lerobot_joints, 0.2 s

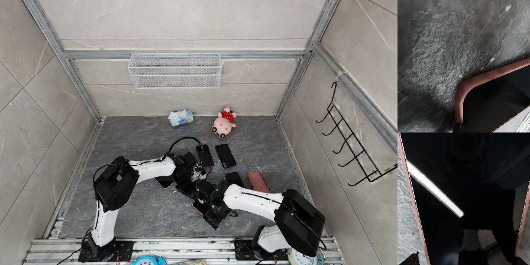R joints 53 81 42 -52 0 6, 123 -144 28, -2 -2 -100, 73 -68 0, 72. L joints -46 119 79 -45 34 -7, 209 -42 19, -36 -43 -83, -53 -64 56, 1. Camera -117 -57 888, 64 -1 -77, -1 -100 0
{"right_j1.pos": 53.4, "right_j2.pos": 81.5, "right_j3.pos": 41.8, "right_j4.pos": -52.0, "right_j5.pos": 0.1, "right_j6.pos": 5.9, "right_grip.pos": 79, "left_j1.pos": -46.0, "left_j2.pos": 119.3, "left_j3.pos": 79.2, "left_j4.pos": -45.0, "left_j5.pos": 33.8, "left_j6.pos": -7.2, "left_grip.pos": 1}

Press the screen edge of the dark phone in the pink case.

{"right_j1.pos": 52.8, "right_j2.pos": 81.3, "right_j3.pos": 41.7, "right_j4.pos": -51.6, "right_j5.pos": 0.1, "right_j6.pos": 5.7, "right_grip.pos": 78, "left_j1.pos": -46.9, "left_j2.pos": 122.5, "left_j3.pos": 78.3, "left_j4.pos": -42.1, "left_j5.pos": 29.7, "left_j6.pos": -7.2, "left_grip.pos": 0}
